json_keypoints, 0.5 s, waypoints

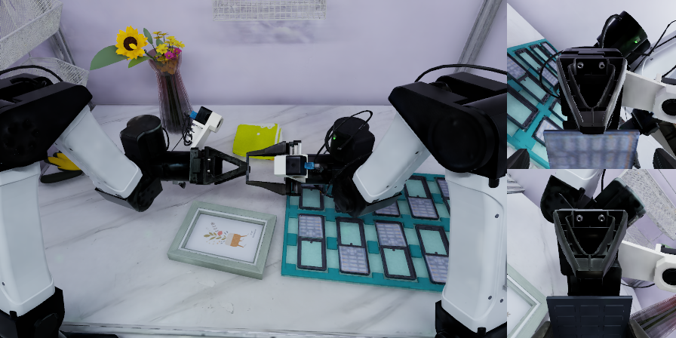R 299 -2 142, 0 100 0, 72 0 69, 47. L 300 20 143, 0 -100 -1, -69 0 72, 85. Camera -148 -32 558, 73 5 -68, 5 -100 -2
{"right": {"points": [299.1, -121.6, 142.7, 275.1, -1.7, 119.2, 323.3, -1.5, 165.4]}, "left": {"points": [300.4, 140.3, 143.5, 263.7, 20.2, 180.6, 336.4, 20.4, 105.2]}}

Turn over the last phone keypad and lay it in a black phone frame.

{"right": {"points": [299.2, -121.7, 142.5, 276.6, -1.8, 120.2, 322.4, -1.7, 164.0]}, "left": {"points": [301.8, 139.7, 143.7, 277.6, 19.7, 167.5, 324.6, 19.7, 118.7]}}
